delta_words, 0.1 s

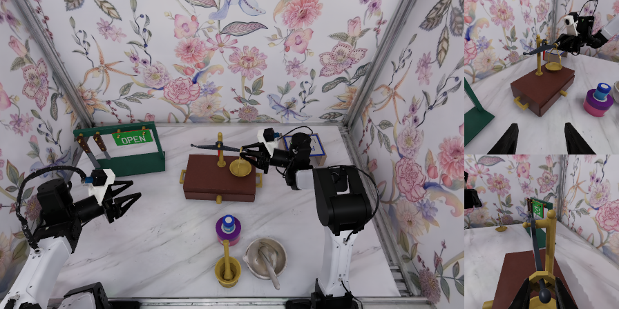R 40 686 586, -97 1 24, 24 0 97, 25. L -280 654 418, 78 18 60, 62 -1 -79, 48. Camera 865, 0 77 64, 100 0 0

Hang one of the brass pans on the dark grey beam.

R left 2 down 5 near 1 tipaway 0 close 25 L right 0 tipaway 0 close 1
